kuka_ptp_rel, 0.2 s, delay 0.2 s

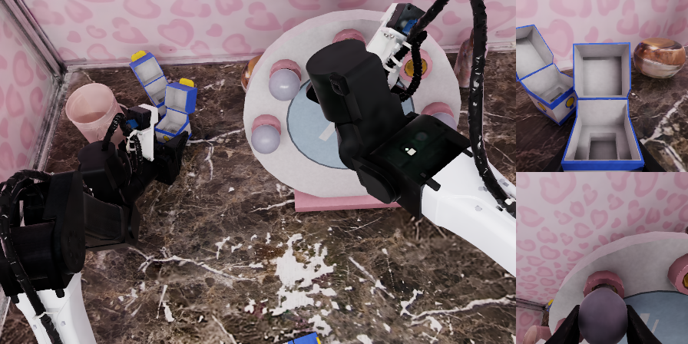R joints 42 108 100 -18 36 51, 469 -11 295, 92 7 -39, -16 -83 -54, 42. L joints 10 130 54 58 29 8, 524 312 29, 90 -34 -27, -35 -94 2, 46. Camera 4 1 856, 47 15 -87, 7 -99 -13

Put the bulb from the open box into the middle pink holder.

R: PTP_REL {A1 0.13, A2 0.37, A3 0.70, A4 -0.43, A5 0.42, A6 23.47}
R: GRIP(35.7)
L: GRIP(44.5)
